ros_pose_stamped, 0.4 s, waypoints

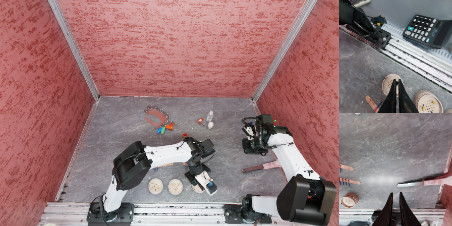R 255 -336 136, 21 0 -98, 0 -100 0, 13. L 91 -103 97, -49 -35 -80, -51 86 -5, 4. Camera -124 56 882, 63 -1 -77, 1 -100 1
right_pose: {position: {x: 0.2551, y: -0.3357, z: 0.1359}, orientation: {x: -0.995, y: 0.001, z: -0.104, w: 0.001}}
right_gripper: {position: 0.0128}
left_pose: {position: {x: 0.0908, y: -0.1028, z: 0.0975}, orientation: {x: 0.244, y: -0.916, z: 0.109, w: 0.298}}
left_gripper: {position: 0.0044}

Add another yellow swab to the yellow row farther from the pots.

right_pose: {position: {x: 0.2551, y: -0.3356, z: 0.1359}, orientation: {x: -0.995, y: 0.001, z: -0.104, w: 0.001}}
right_gripper: {position: 0.0137}
left_pose: {position: {x: 0.1249, y: -0.0784, z: 0.1117}, orientation: {x: 0.433, y: -0.861, z: 0.156, w: 0.218}}
left_gripper: {position: 0.0000}
